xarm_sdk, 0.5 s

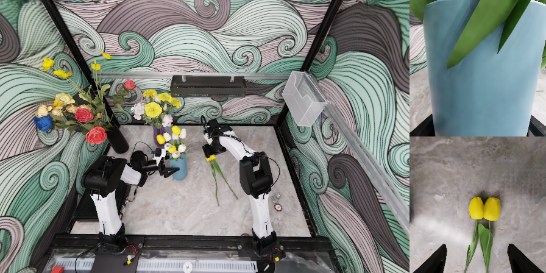R 431 -98 98, 23 17 -96, 44 -90 -5, 69. L 357 88 127, 22 -98 -2, -98 -22 2, 87. Camera -128 -65 886, 66 1 -75, 1 -100 0
right.set_servo_cartesian([430.9, -97.8, 98.0, -176.9, -16.1, 25.4])
right.set_gripper_position(626)
left.set_servo_cartesian([356.9, 87.6, 127.5, 130.9, -88.4, -28.4])
left.set_gripper_position(781)

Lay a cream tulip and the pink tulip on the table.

right.set_servo_cartesian([389.5, -70.7, 179.0, -170.9, -44.6, 30.9])
right.set_gripper_position(634)
left.set_servo_cartesian([356.7, 87.7, 127.5, 132.2, -88.5, -29.7])
left.set_gripper_position(633)
